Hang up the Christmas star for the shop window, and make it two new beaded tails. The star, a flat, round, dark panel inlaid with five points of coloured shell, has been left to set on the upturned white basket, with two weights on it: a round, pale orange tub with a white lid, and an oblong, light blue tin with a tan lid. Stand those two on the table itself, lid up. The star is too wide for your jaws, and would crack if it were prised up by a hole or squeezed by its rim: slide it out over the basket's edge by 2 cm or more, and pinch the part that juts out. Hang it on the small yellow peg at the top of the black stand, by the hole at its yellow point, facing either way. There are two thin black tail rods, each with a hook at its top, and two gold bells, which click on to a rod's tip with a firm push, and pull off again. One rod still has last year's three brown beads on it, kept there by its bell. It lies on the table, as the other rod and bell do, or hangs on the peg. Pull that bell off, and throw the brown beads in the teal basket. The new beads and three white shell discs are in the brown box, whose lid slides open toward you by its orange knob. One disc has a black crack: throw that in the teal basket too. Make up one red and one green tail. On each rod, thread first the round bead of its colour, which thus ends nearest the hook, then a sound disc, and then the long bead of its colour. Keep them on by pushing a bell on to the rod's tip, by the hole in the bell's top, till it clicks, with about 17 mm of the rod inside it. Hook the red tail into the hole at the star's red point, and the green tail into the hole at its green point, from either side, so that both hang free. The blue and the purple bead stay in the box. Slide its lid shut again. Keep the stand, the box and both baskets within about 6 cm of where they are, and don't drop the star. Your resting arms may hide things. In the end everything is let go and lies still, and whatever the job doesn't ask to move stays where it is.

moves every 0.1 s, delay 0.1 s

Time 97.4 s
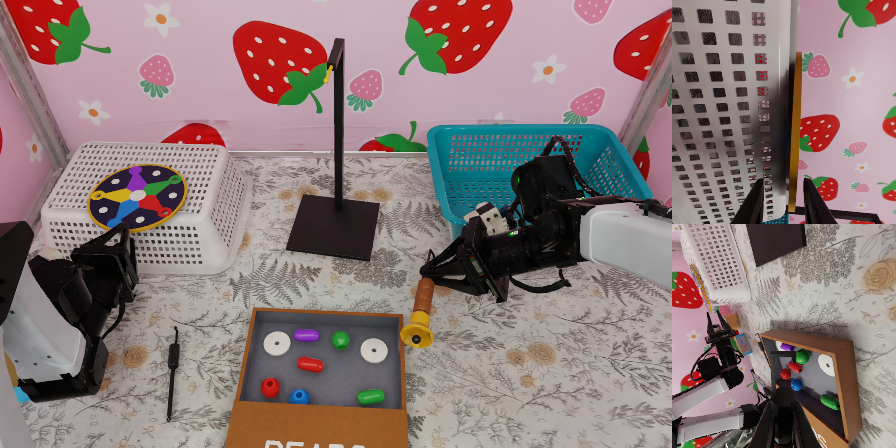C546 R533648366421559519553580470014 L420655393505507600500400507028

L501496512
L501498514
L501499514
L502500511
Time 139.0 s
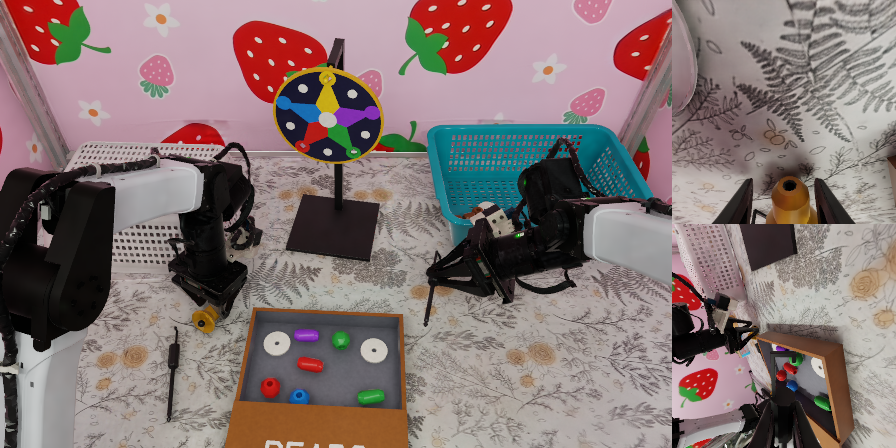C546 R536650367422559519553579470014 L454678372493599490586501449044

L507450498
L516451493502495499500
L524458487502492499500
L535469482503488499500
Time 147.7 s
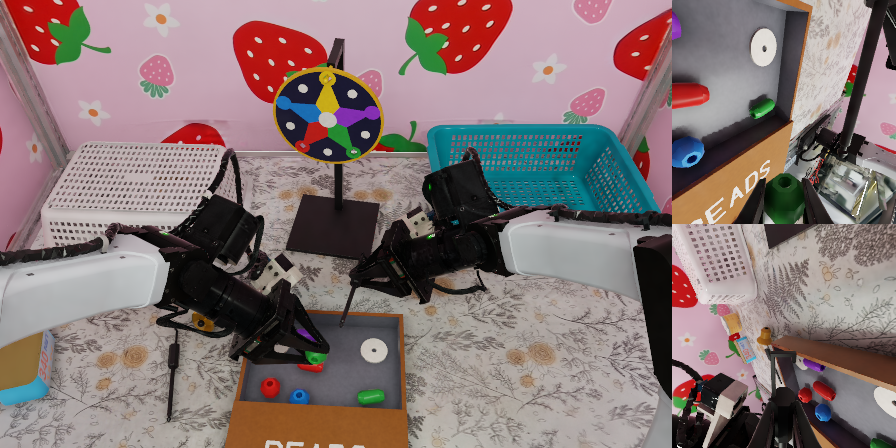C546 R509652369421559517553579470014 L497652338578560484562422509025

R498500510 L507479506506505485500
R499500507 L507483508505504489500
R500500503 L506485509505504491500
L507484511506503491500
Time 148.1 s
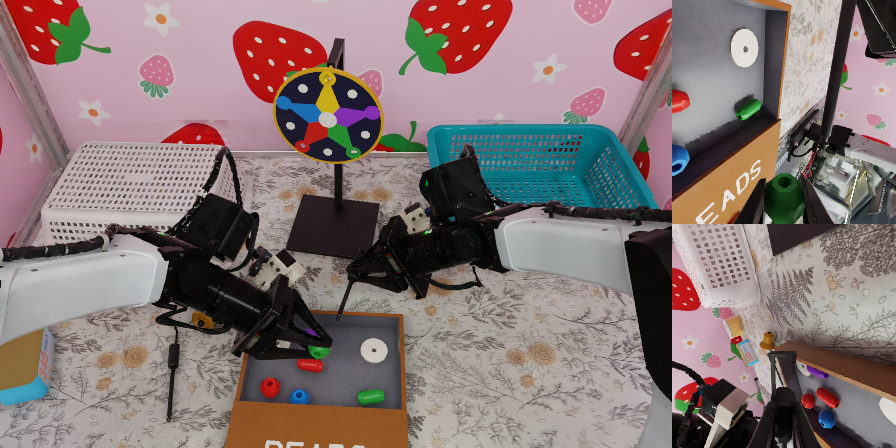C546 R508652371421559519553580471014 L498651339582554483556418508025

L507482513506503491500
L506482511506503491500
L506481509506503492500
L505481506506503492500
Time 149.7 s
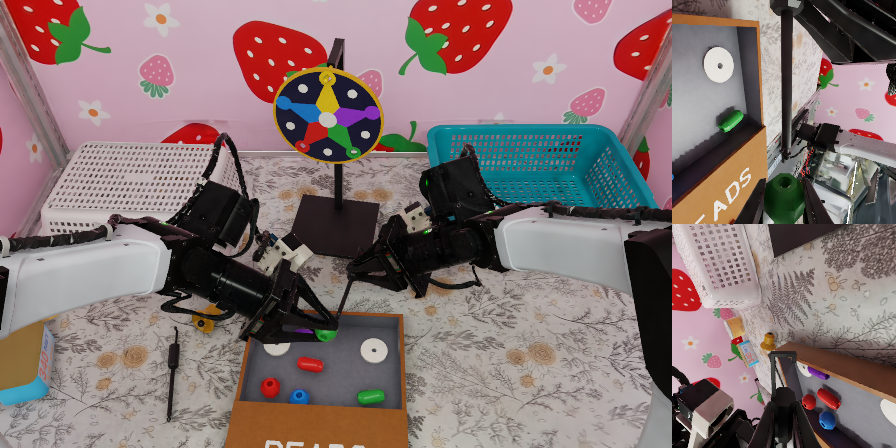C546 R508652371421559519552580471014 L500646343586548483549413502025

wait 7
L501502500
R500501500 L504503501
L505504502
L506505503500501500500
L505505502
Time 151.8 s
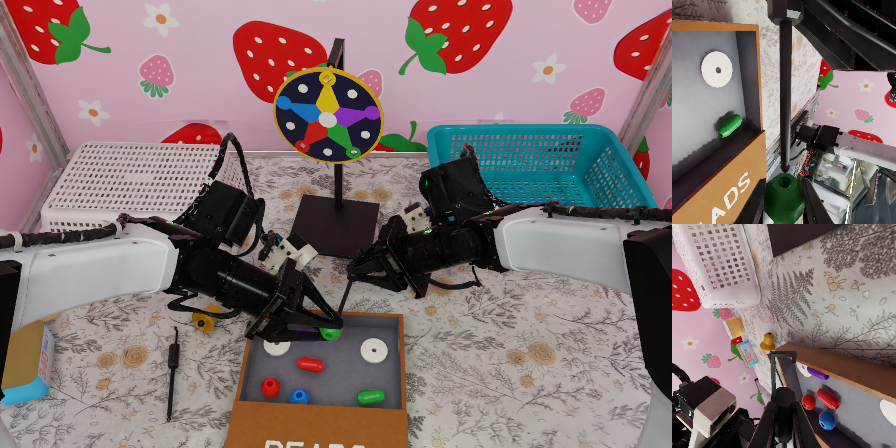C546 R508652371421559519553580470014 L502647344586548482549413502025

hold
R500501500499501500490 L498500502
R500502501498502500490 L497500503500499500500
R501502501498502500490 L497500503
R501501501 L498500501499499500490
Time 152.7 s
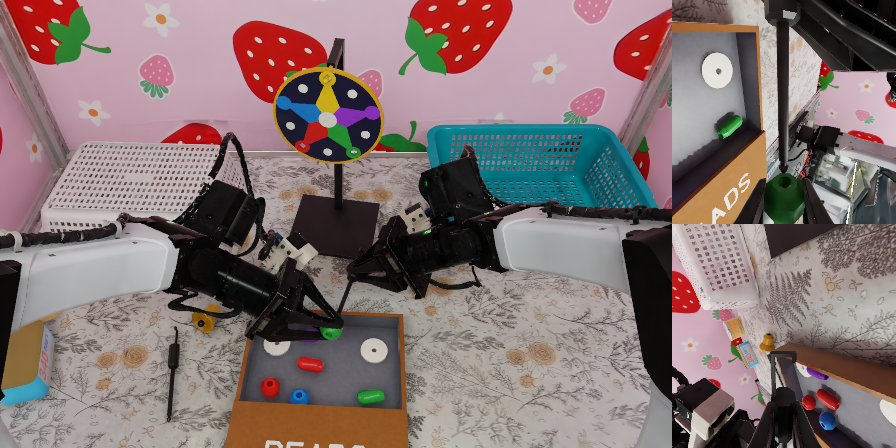C546 R508653371422559519552579469014 L502647344586548483549413502025

hold
hold
hold
hold
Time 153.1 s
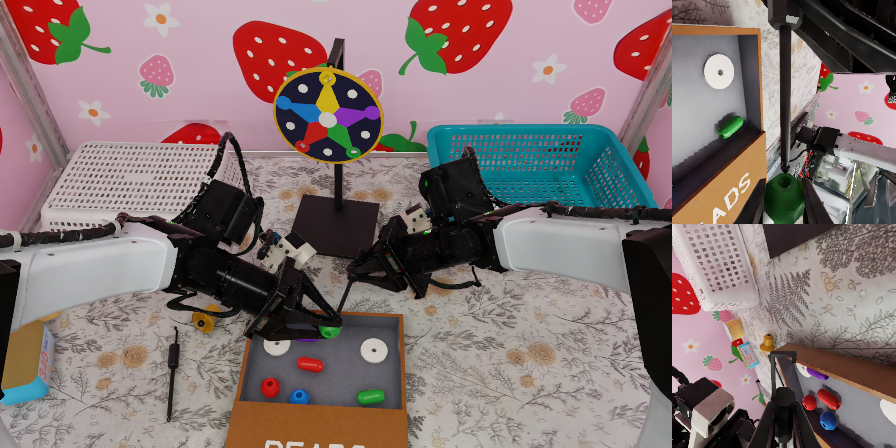C546 R508653371422559519552579468014 L502647344586548483549413503025

hold
R501500501499501500490 L500500500
R502501502498502500490 L499500501
R502501501498502500490
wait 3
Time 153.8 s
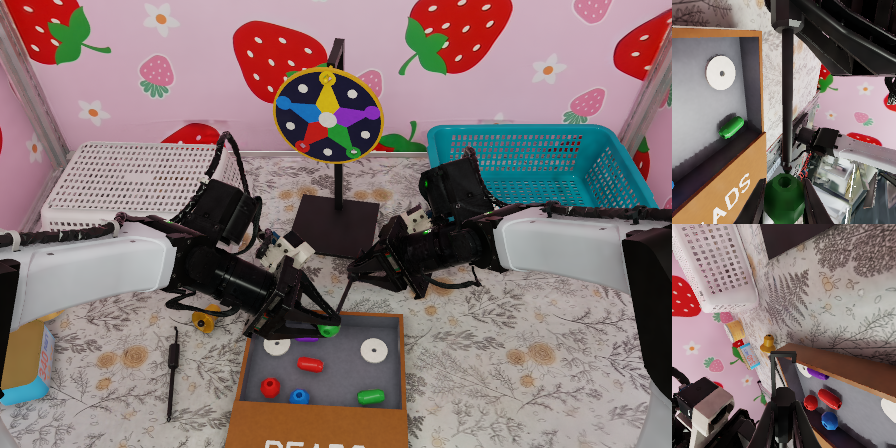C546 R509653371422559519552579466014 L501647345586548484549413503025

hold
R499501499 L500500500500500500490
R496501497500499500490
R495501496 L500500500500500500504
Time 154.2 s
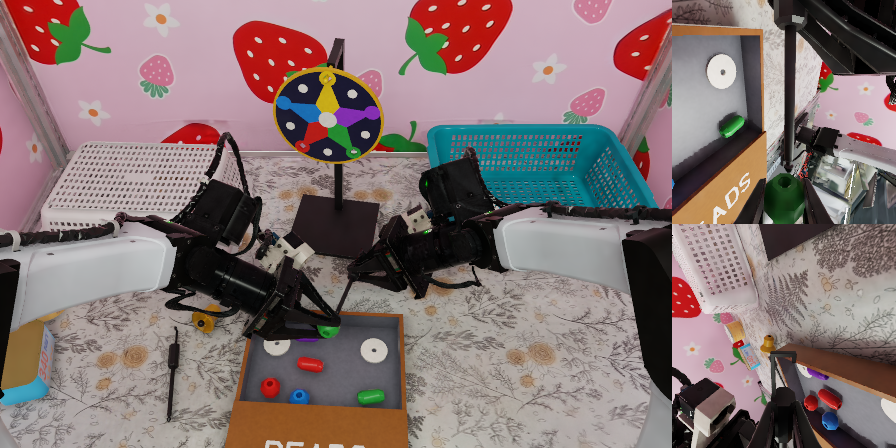C546 R509653372422559519551579466014 L501647344586548483549413504025

R494501495
R494501495500498500490 L500500501
R493501494 L499500502
R492501493 L499500502
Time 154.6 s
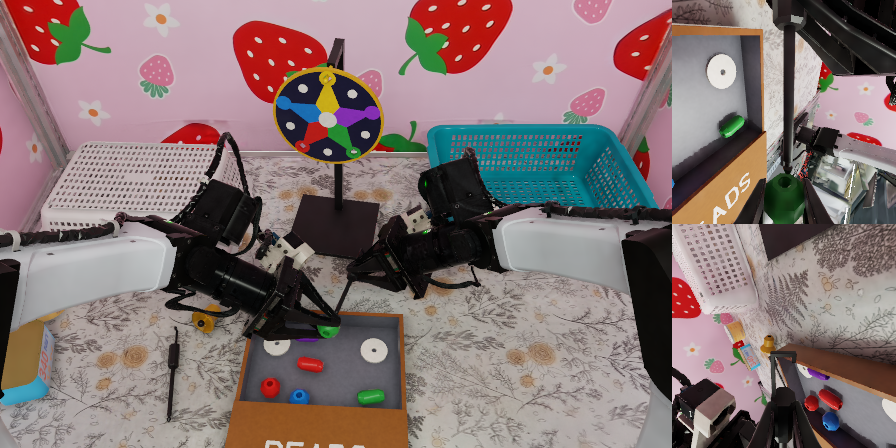C546 R508653371422560519551579466014 L501647345586548483549413504025

R492501493498498500490 L498500502500499500500
R493501493 L498500502
R493500494497499501490 L498500502
R494500495 L498500501
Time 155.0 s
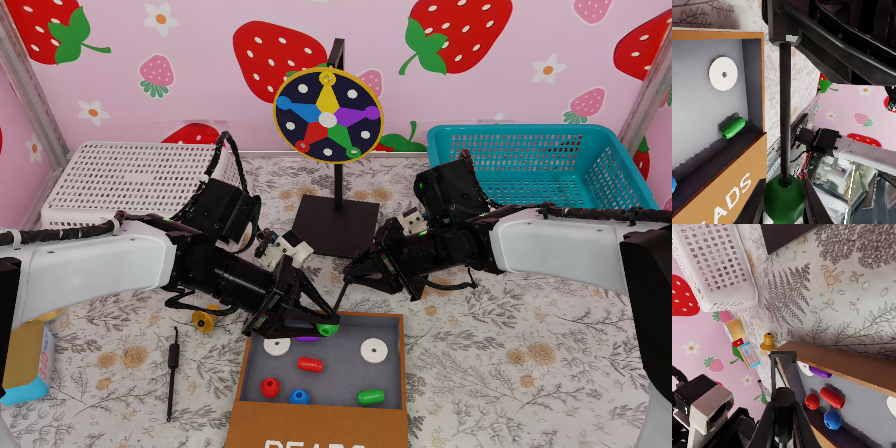C546 R507653370422560518552578465014 L501647345586548484549413504025

R494501495
R495500495
R495500495
R495500495
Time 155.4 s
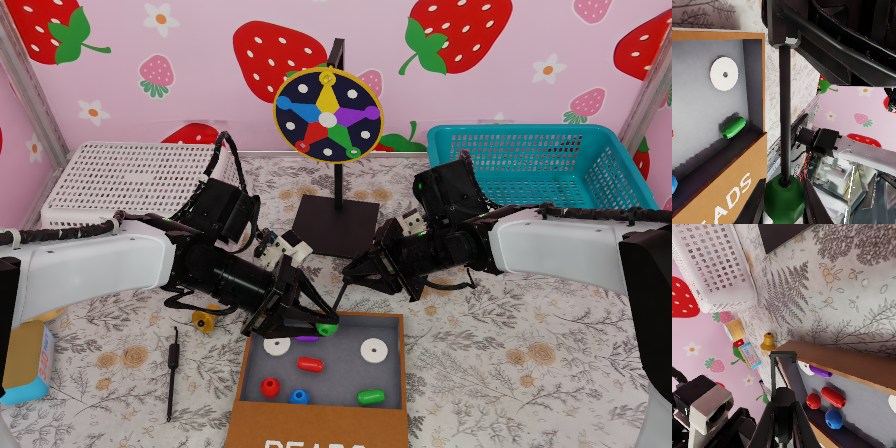C546 R507653370422560518551578464014 L501647345586548484549413504025

R495500495
R496500496
R498500497
hold
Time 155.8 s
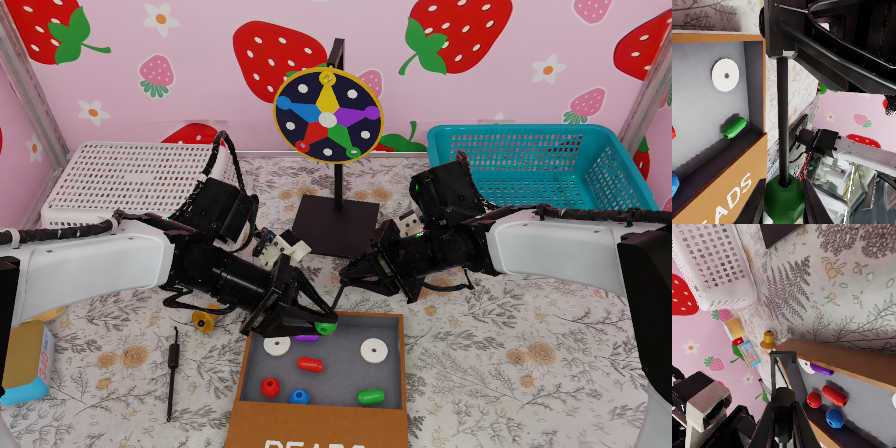C546 R506653369422560517551578464014 L500647346586548484549413504025

hold
L502501504
L503502509500501500500
L505503514499502500500
L505503516499503500500
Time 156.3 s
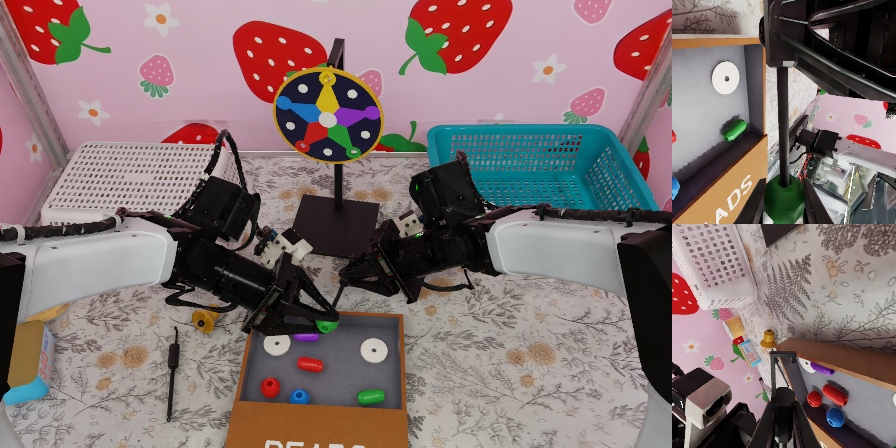C546 R506653369421559517551578464014 L501648347586548484550413504025

L503502509
L502501507
L502501505498502499500
L503501508498502499500
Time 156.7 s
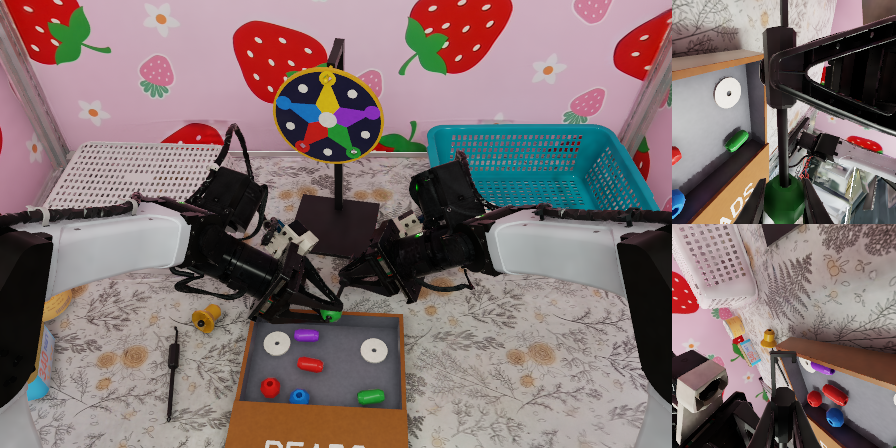C546 R506653369421559517551578464014 L502649351585549482550414504025

L502501506
L501500504
L501500503498502499500
L502500505498502499500
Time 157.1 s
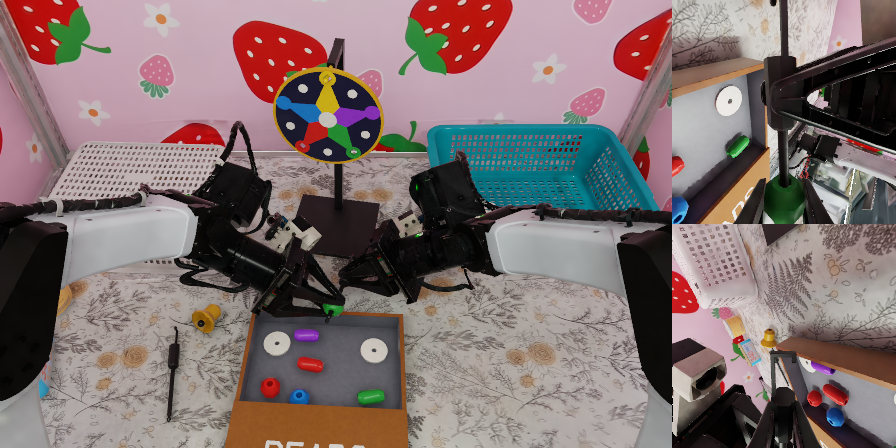C546 R505653369421559516551578464014 L503649354585549481550414503025

L502500506498502498500
L501500502498502498500
L501499500
hold
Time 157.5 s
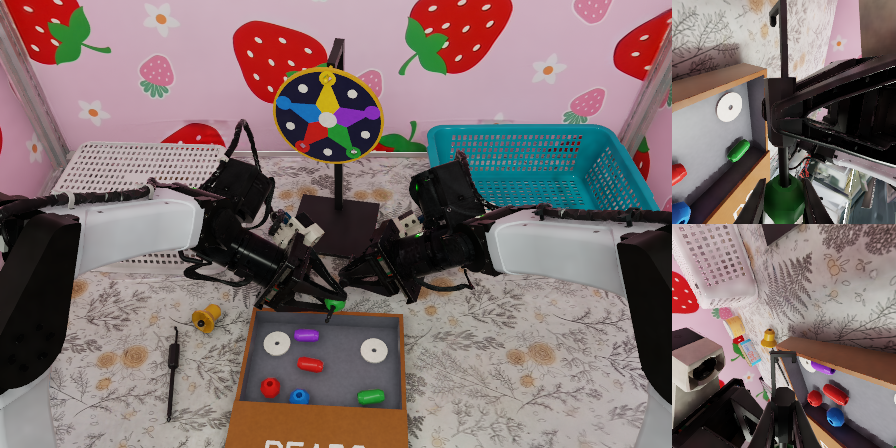C546 R505653369421559516551578464014 L503650356585548480550413503025

hold
hold
hold
L500499499498500499526
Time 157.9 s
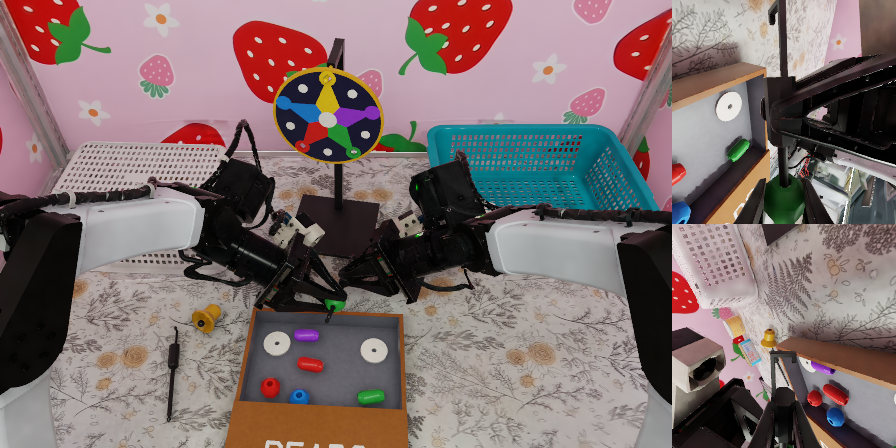C546 R505653369421559516551578464014 L503650356585548479550413503025

L500499499499500500526
L500499500499500500517
hold
hold
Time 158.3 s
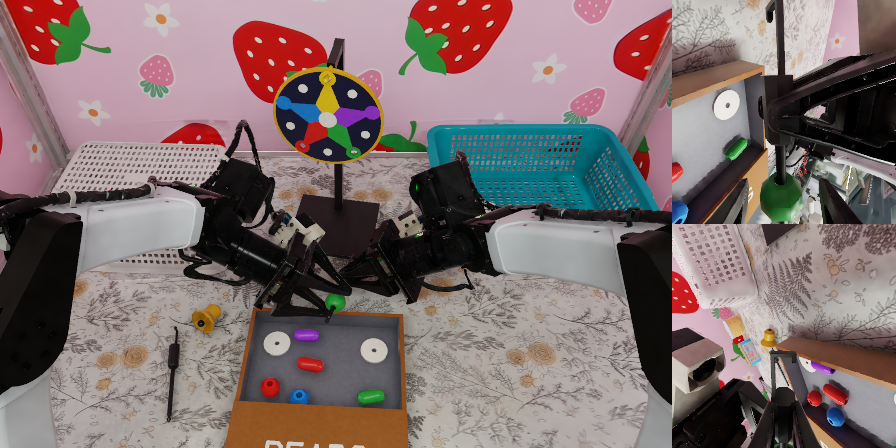C546 R506653369421559516551578464014 L503649356585547478549413504050

hold
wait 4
L490496502
L480490504
L477488505502501502500
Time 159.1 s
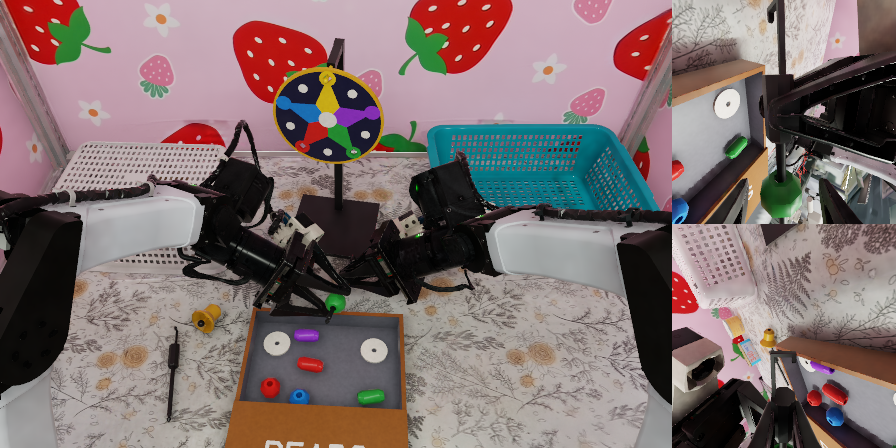C546 R506653369421559516551578464014 L502649356585547478549413505050

L480488503504504503500
R515499500501500500490 L493495495507508506500
R530498499 L501502491509511509500
R535497498502500500490 L504509490508511511500
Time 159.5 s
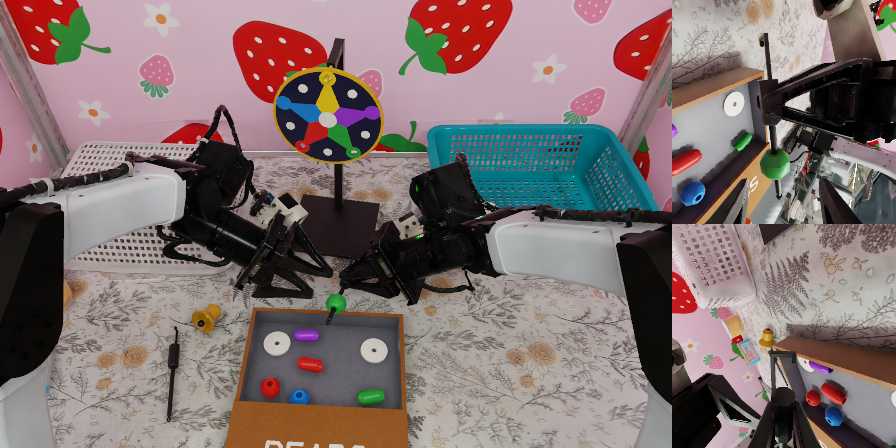C546 R507654368422560516552577463014 L497644359585549479550413499050

R540489498505499500490 L507512491510512513500
R538481495507497502490 L508514492512512515500
R531480494507496502490 L505513493511510514500
R534482493506496502490 L505513494512510514500
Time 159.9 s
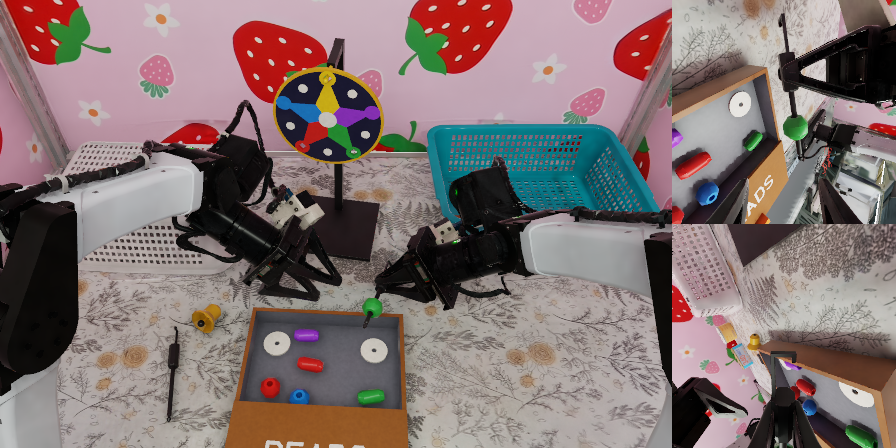C546 R520656369423562518552576461014 L500645358578558476556419485050

R536485491505495502490 L505514496512511515500
R532487490504495502490 L505513497511510514500
R535487490504495502490 L506513497512511515500
R535487488505494502490 L504513496513511515500
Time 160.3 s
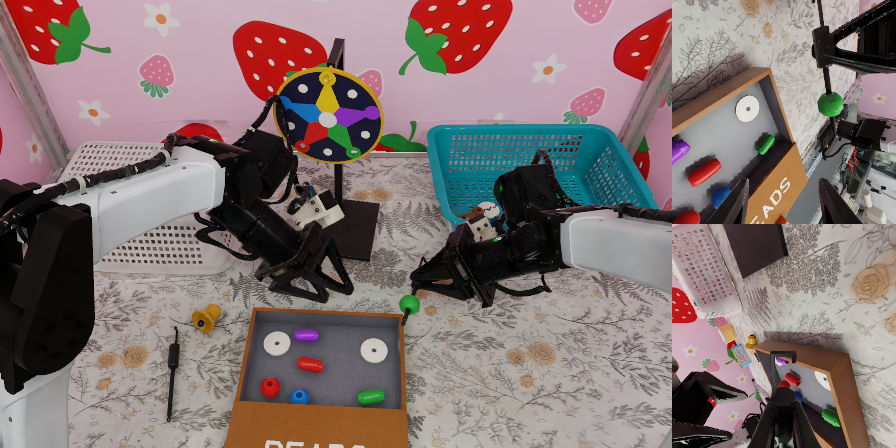C546 R532654369424561520552577463014 L503647357569568475561427470050

R529486488504494502490 L503512497512510514500
R533484489505495502490 L504512497513510514500
R534482489505495502490 L504513498514511515500
R529480492506495503490 L503512499513510514500
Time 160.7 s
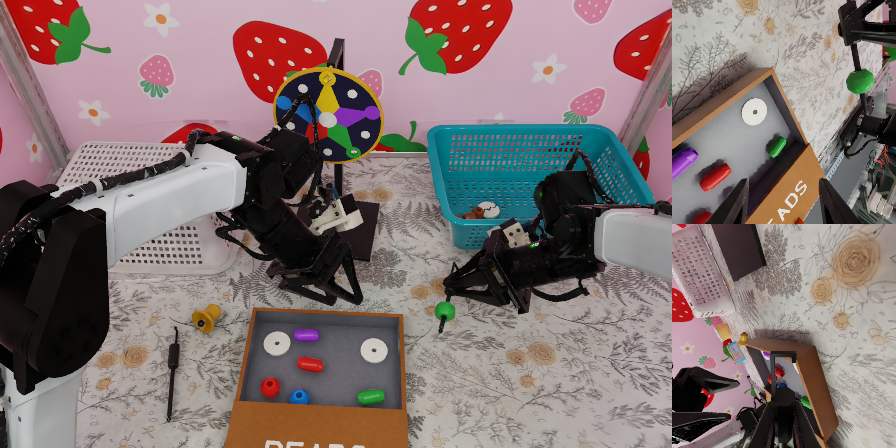C546 R544655366424562519553576463014 L506649356559577477564437456050

R532478494507495502490 L504512499513510515500
R533479493507494502490 L503512500514511516500
R529481493505494503490 L502511500513509514500
R517486494503495503490 L504511500515511515500
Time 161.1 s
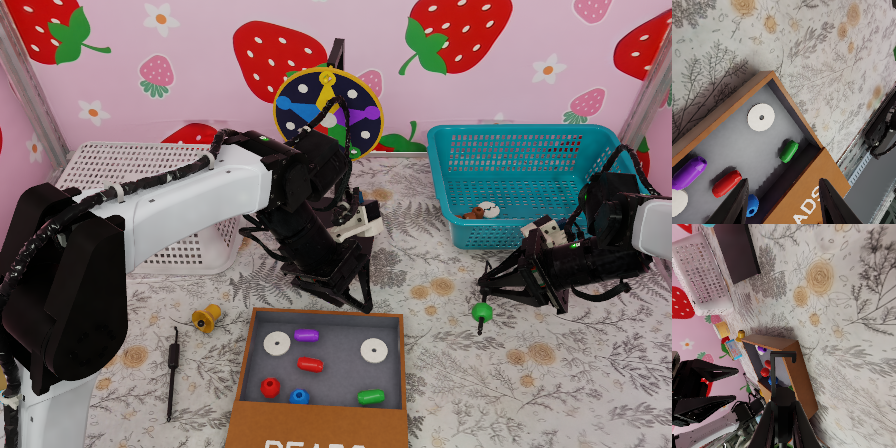C546 R556652365424562521554577467014 L509651355549585480565450443050

R503491493501495504490 L504512500516512517500
R495492494500496504490 L506512502518514518500
R495491497501497504490 L507512501519515519500
R496491498501498504490 L505513501520514520500
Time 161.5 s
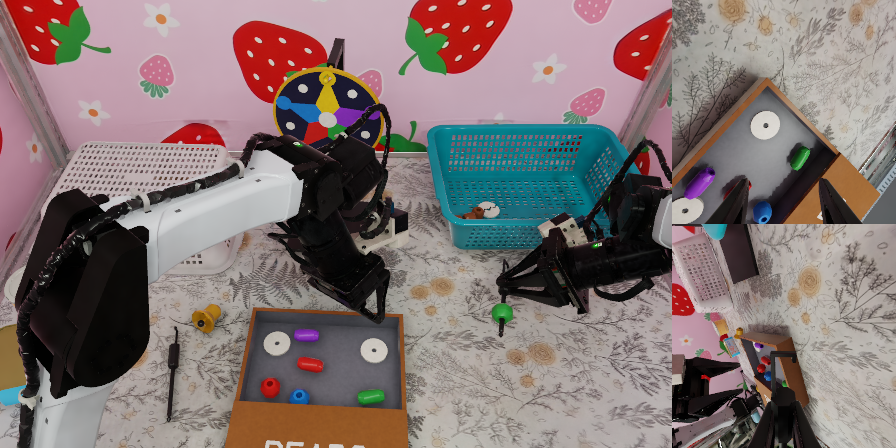C546 R560651364424562521555578469015 L513654354536592487561466429050

R496491499501498504490 L504512503521514520500
R496492500500499503490 L502514504519513518500
R498494501 L501516506517511516500
R499497501 L497512507513507513500
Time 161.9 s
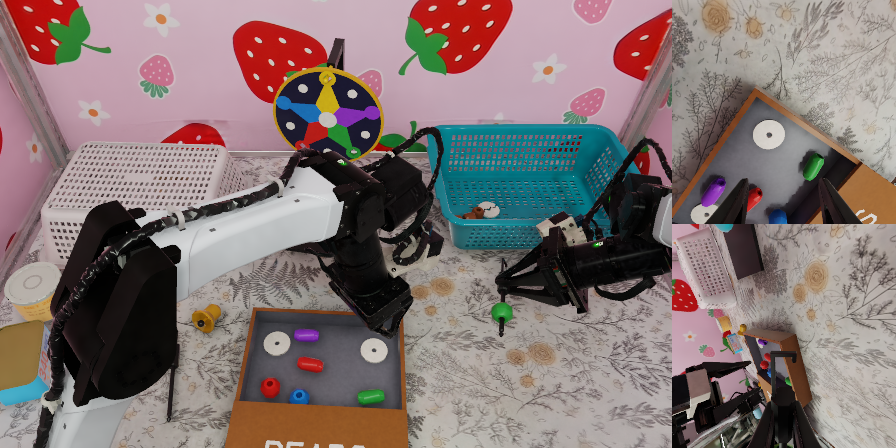C546 R559650363422560520553579470015 L517658352521598498553487416050

L496511508510504509500
L497509509508502505500
L498509508507501504500
L498512506506500504500
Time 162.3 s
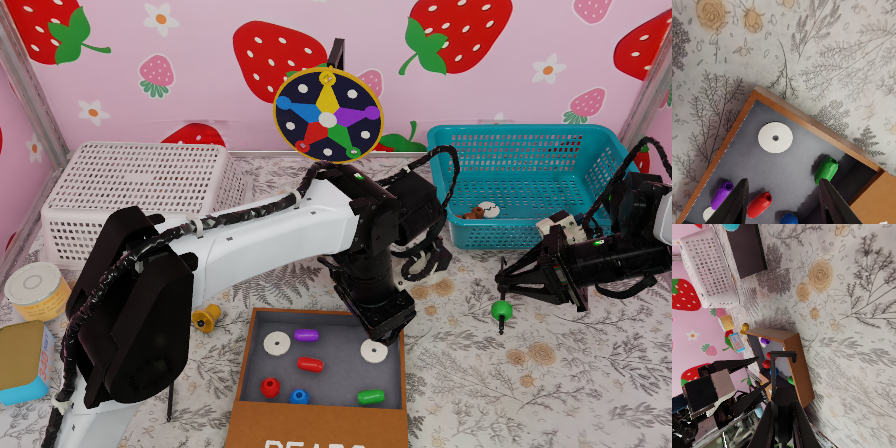C546 R559649363422559520553580470015 L517661353515599503549495413050

L496515503505500504500
L495518502504500505500
L495517502503500504500
L496512503504500504500
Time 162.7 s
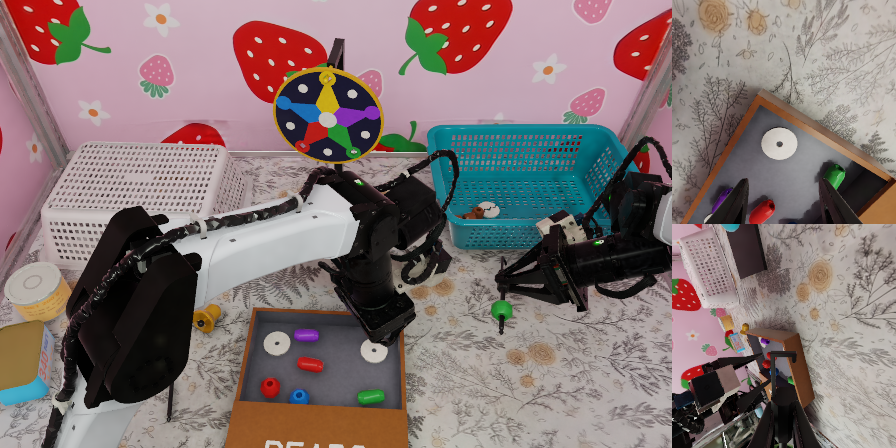C546 R559649364422559520553580470015 L517663353515599504549496413050

L496510502504500504500
L496508501503500504500
L495508501503500504500
L494508501503500504500
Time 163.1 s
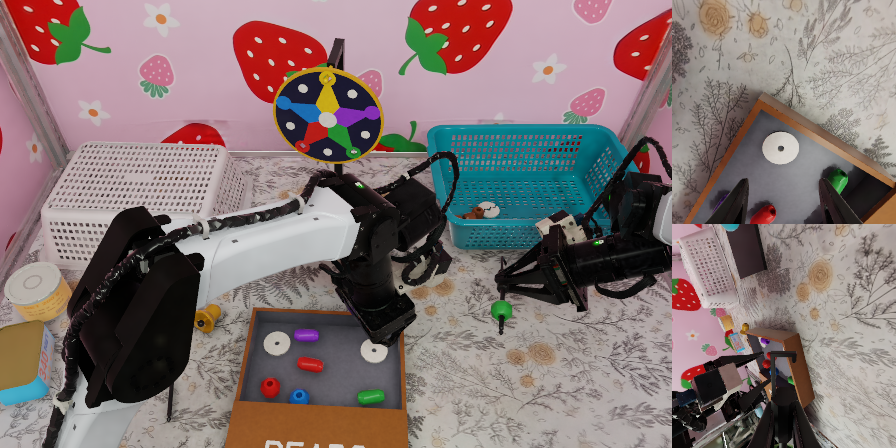C546 R559649363422559519553580470015 L518664354515599505549497413050

L495508500503500504500
L495506500502500504500
L498502501
hold
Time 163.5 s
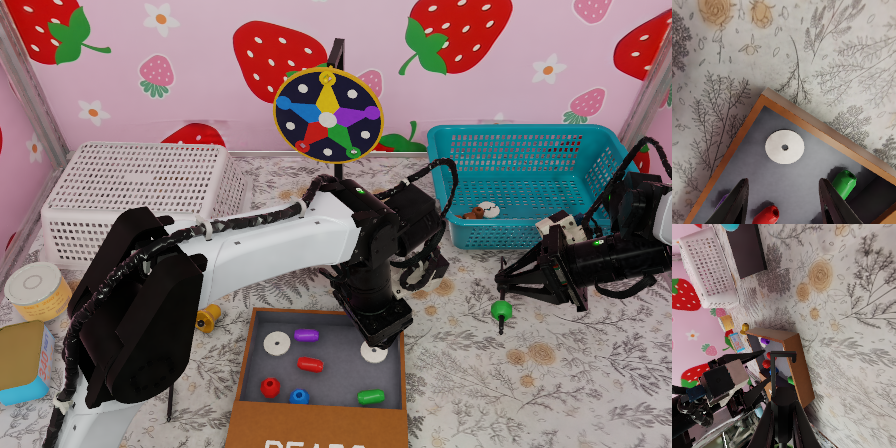C546 R559649363422559519553580470014 L516665354513599506549499413050

hold
hold
hold
hold
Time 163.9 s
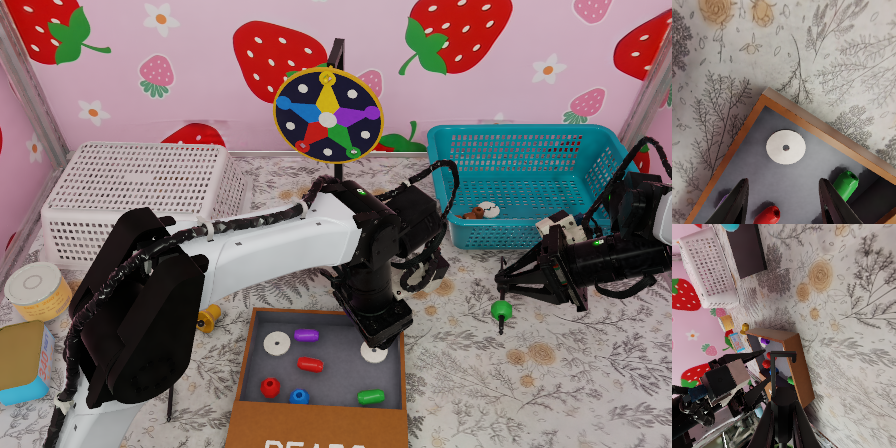C546 R559649364422559520553580470014 L516666354512599507549500413050

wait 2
L501499500
L502505500
L502512500
L502518499
L500522498
L499517499
L500515500
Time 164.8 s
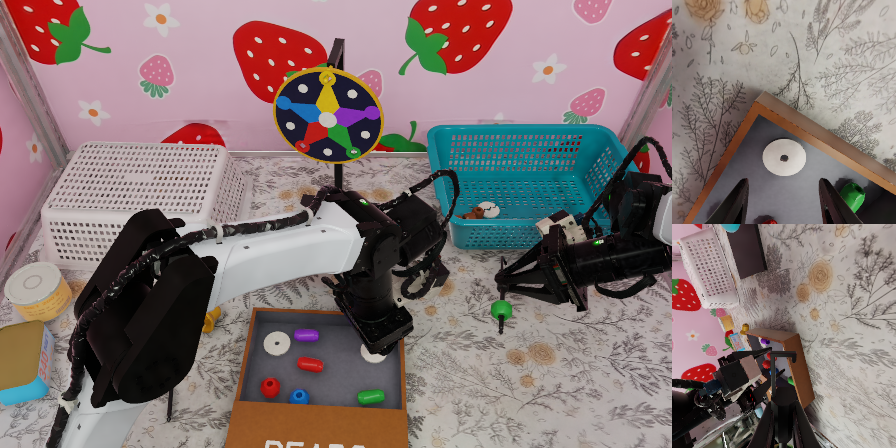C546 R559649364422559520553580470014 L517670354511599507549500413050

L500513500
L499513500
L498514499
L499513499
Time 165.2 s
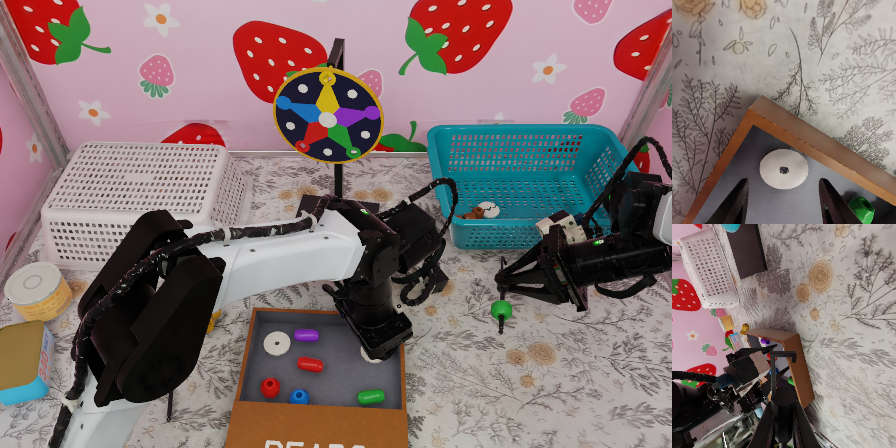C546 R559649364422559520553580470014 L517673354512599507549500413050

L499512499
L498512499
L498512499
L498510498
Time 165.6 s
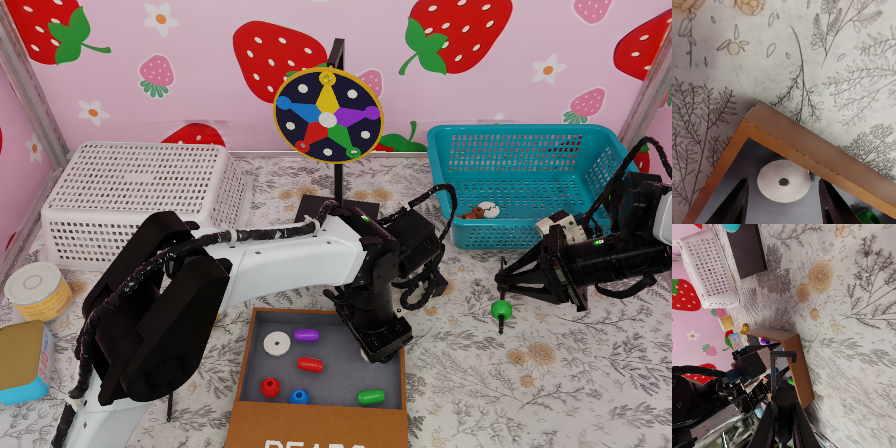C546 R559649364422559520553580470014 L517676354512599507549500413050

L498507499
L498505499
L497504498
L497504498
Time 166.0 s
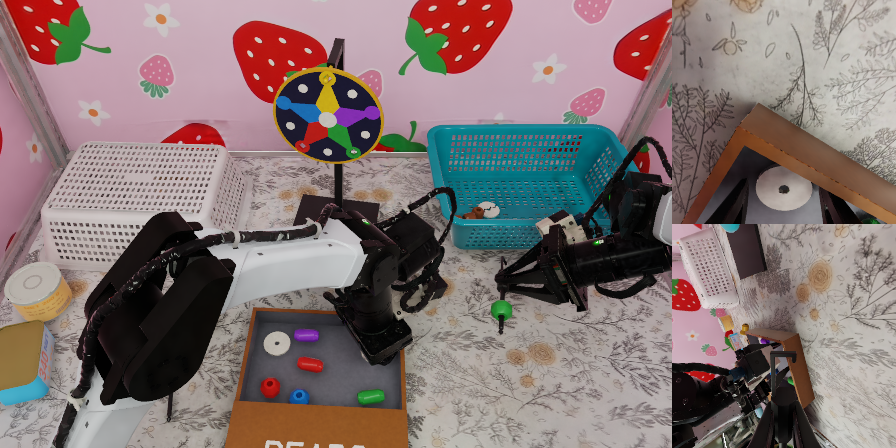C546 R559649364422559520553580470014 L517677354512599507549500413050

L497504498
L497503498
L498501499
hold
